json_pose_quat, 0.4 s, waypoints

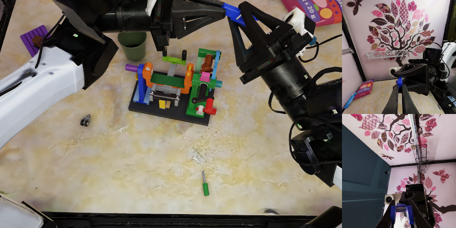R 304 -89 386, 71 60 37, 13 40 -91, 24. L 307 -48 394, -7 -99 11, -99 6 -11, 7. Camera -2 12 712, 41 1 -91, 1 -100 -1
{"right": {"position": [0.304, -0.089, 0.386], "rotation": [0.783, -0.480, 0.293, -0.265], "gripper": 0.024}, "left": {"position": [0.307, -0.048, 0.394], "rotation": [0.517, 0.425, -0.512, 0.538], "gripper": 0.007}}

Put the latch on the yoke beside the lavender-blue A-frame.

{"right": {"position": [0.304, -0.089, 0.385], "rotation": [0.783, -0.480, 0.292, -0.266], "gripper": 0.035}, "left": {"position": [0.307, -0.048, 0.395], "gripper": 0.000}}
